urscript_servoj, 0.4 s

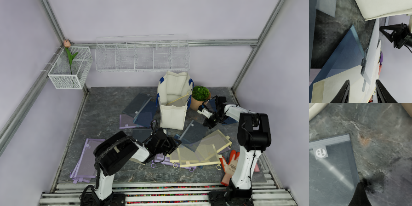R joints -3 120 80 -42 -20 -42, 421 -273 15, 18 32 -93, 65 -75 -14, 0. L joints -48 111 42 39 16 -80, 273 -74 46, 34 -81 -48, 19 -44 87, 40. Camera -109 70 900, 63 -2 -78, -2 -100 0
servoj([-0.0531, 2.0876, 1.4035, -0.7245, -0.3546, -0.7337]) # right
rq_move(255) # right
servoj([-0.8358, 1.9403, 0.7341, 0.6890, 0.2757, -1.3965]) # left
rq_move(147) # left

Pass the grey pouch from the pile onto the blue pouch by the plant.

servoj([-0.0518, 2.0946, 1.4118, -0.7452, -0.3433, -0.7380]) # right
servoj([-0.8651, 2.0173, 0.8873, 0.6387, 0.2587, -1.4055]) # left
rq_move(144) # left
